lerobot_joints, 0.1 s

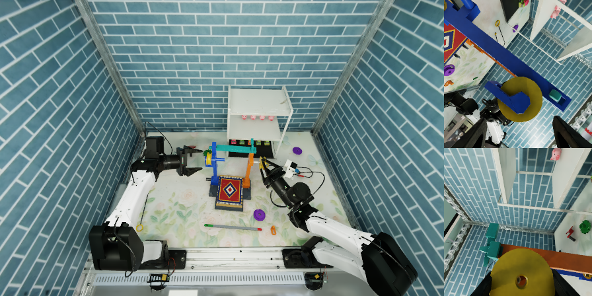R joints 32 61 20 50 1 84, 305 -120 259, 85 51 13, 16 -1 -99, 55. L joints -2 77 66 -32 62 -86, 315 144 279, 30 -90 -32, 64 -5 76, 70. Camera -122 58 892, 63 -1 -78, -1 -100 0
{"right_j1.pos": 31.6, "right_j2.pos": 61.3, "right_j3.pos": 19.6, "right_j4.pos": 49.6, "right_j5.pos": 0.7, "right_j6.pos": 84.4, "right_grip.pos": 60, "left_j1.pos": -2.0, "left_j2.pos": 76.6, "left_j3.pos": 65.6, "left_j4.pos": -32.4, "left_j5.pos": 62.4, "left_j6.pos": -86.4, "left_grip.pos": 76}

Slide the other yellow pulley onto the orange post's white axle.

{"right_j1.pos": 32.1, "right_j2.pos": 61.7, "right_j3.pos": 19.9, "right_j4.pos": 49.7, "right_j5.pos": 1.0, "right_j6.pos": 84.2, "right_grip.pos": 16, "left_j1.pos": -2.0, "left_j2.pos": 76.6, "left_j3.pos": 65.6, "left_j4.pos": -32.4, "left_j5.pos": 62.4, "left_j6.pos": -86.4, "left_grip.pos": 76}
